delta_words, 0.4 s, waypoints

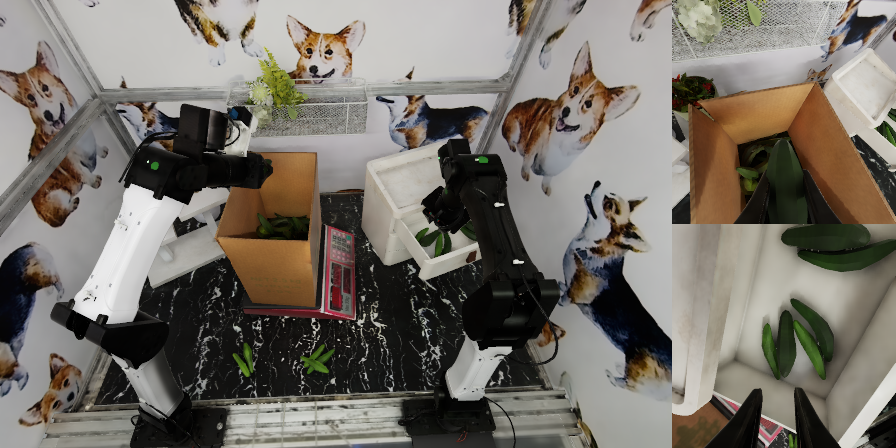R 248 592 506, 2 95 30, 64 22 -73, 28. L -162 437 528, 37 59 72, 93 -18 -33, 24. Camera 854, 0 76 65, 100 1 0

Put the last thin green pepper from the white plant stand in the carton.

R right 2 down 18 near 3 tipnear 4 cw 1 close 1 L right 8 up 23 near 6 tipaway 4 cw 2 tipright 2 close 4
